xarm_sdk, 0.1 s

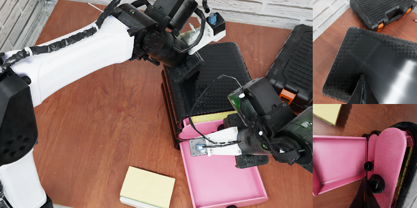R 226 -81 148, 37 28 -89, 84 31 45, 0. L 368 16 201, 37 -50 -79, -80 -60 0, 0. Camera -101 24 766, 53 9 -84, 18 -98 1
right.set_servo_cartesian([225.9, -81.0, 147.9, 153.2, -6.9, 113.8])
right.set_gripper_position(0)
left.set_servo_cartesian([368.0, 15.8, 200.9, 179.9, -38.2, -53.4])
left.set_gripper_position(0)

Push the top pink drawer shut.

right.set_servo_cartesian([249.3, -67.3, 160.4, 148.6, -8.1, 115.3])
left.set_servo_cartesian([365.3, 18.5, 189.4, 179.2, -35.9, -52.5])
